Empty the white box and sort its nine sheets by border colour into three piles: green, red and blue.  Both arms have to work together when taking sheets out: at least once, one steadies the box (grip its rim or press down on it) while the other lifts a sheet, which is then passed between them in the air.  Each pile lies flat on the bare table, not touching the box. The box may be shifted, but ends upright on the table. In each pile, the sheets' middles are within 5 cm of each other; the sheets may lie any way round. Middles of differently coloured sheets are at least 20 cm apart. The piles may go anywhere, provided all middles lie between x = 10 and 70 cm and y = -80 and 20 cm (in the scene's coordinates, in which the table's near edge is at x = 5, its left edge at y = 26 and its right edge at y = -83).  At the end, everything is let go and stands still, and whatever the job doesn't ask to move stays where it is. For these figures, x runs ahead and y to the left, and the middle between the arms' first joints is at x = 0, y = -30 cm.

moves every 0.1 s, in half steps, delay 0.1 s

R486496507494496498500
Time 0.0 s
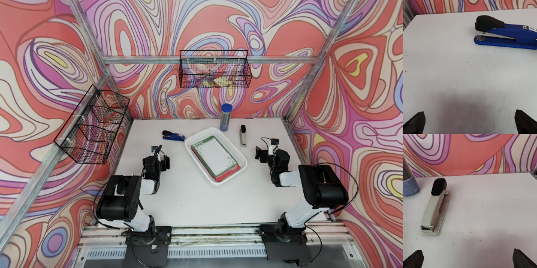C550 R588697387497533594600505501092 L434705376486546588599510511091

R471492512490492498500
R452484521484486496500
R438470528481480494500
R434466528479478493500
R433474526473478493500
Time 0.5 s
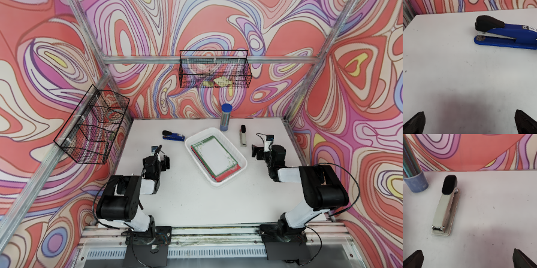C550 R581696391491540591600505508092 L434705376486546588599510511091

R429490518469476491500
R428500515466476492500
R427510513465474492492
R427524513463474491492
R427532513461474490491
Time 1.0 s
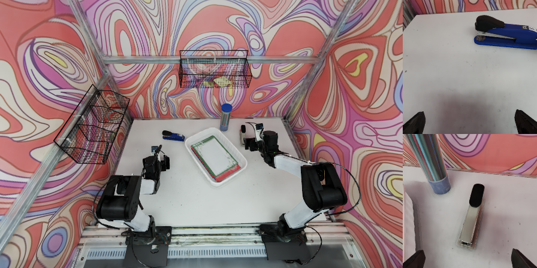C550 R568689398481552583598503521087 L434705376486546588599510511091

R426534510461474490495
R426528510463472491493
R426524510465472492495
R427524508464472493493
R427524508464472493495
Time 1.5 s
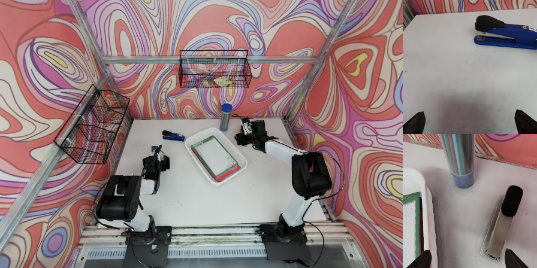C550 R554692405472567569594503535075 L434705376486546588599510511091

R426526506462472493493
R430524501463474491495
R448524489470480494500
R459524485473482493495
R466524483473482493495
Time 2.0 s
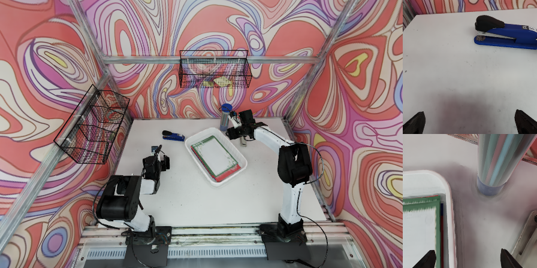C550 R541693410466578553588507546066 L434705376486546588599510511091

R463518495476484494500
R465516492480484496500
R473516482482488497500
R477516484484488497500
R479514489486490498500
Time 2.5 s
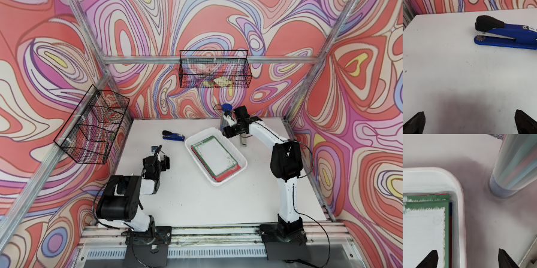C550 R536694412465583543586509551062 L434705376486546588599510511091

R477512493486488498500
R475512492486488498500
R474512489486488498500
R478512486487490499500
R484514482489492500500
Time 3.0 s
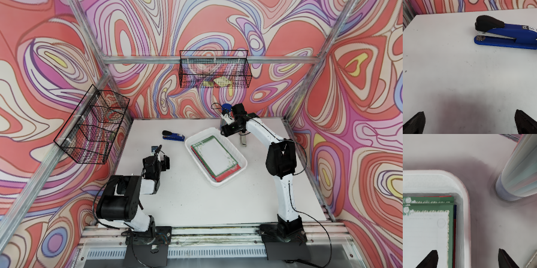C550 R533694413465585539584510554062 L434705376486546588599510511091

R490512483492494499500
R490510487492494499500
R490510487494494500500
R489508489494494500500
R491508490496496500500
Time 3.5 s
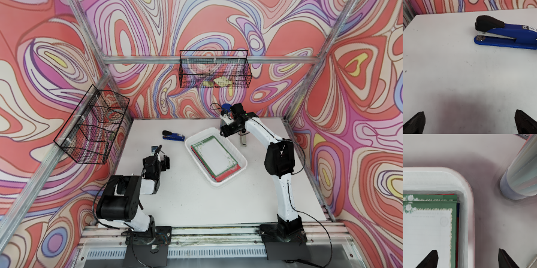C550 R533695412465586536583511555062 L434705376486546588599510511091

R494506493
R497504497
hold
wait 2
R503518503500500500491
R504532506500500500491
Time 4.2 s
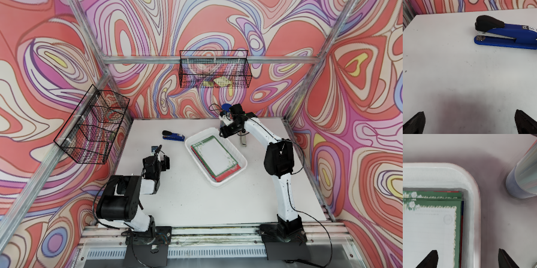C550 R531695411464587534582512556060 L434705376486546588599510511091

R506544507500500500482
R507540505498500499482
R506534507500500500488
R505524509
R505522509
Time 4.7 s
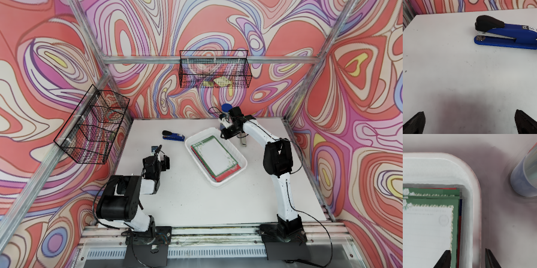C550 R531701411464587532581513557036 L434705376486546588599510511091

R507524509
R507524509
R508526508
R508526506
R508520506
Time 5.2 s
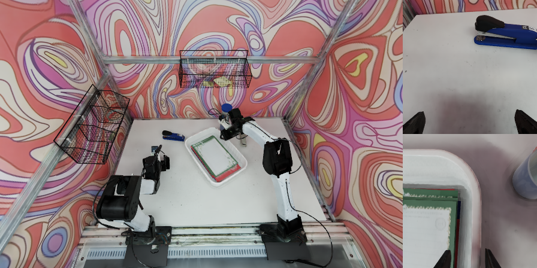C550 R531704412463587533581513557036 L434705376486546588599510511091

R508514506
R508510506500502500491
R509508504500502500491
R510508502500502500482
R508506501500502500482
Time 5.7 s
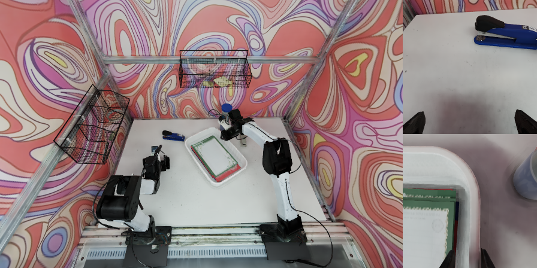C550 R531706412463587533581513557025 L434705376486546588599510511091

R504502502500502500486
R499494502502500501490
R499494502502500501492
R499494502502500501495
R499494502502500501495
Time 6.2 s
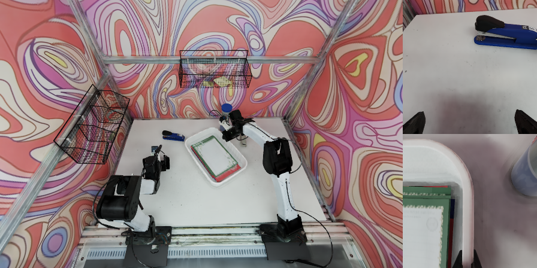C550 R532707412464587533582513556009 L434705376486546588599510511091

R499494502
R499494502
R499494502
R499496502
R499496502
R499494502
R499496502
R499496502
R499496502
R499496502
R499496502
R499496502
R499496502
R501496487500504500493
R504496476500510500493
R505496463500514500493
R510496456496516498493
R507496453497518497493
R504496450495518496493
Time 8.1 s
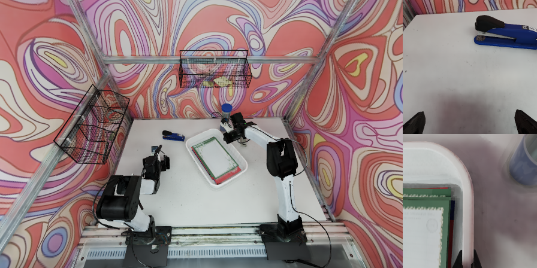C550 R534707408464586537584513553009 L434705376486546588599510511091

R505494448495518496493
R505494448494520498493
R507494448494520498493 L510494491494500500489
R507494448494520498493 L522486483489500500489
R507494448494520498493 L534474471481500499493
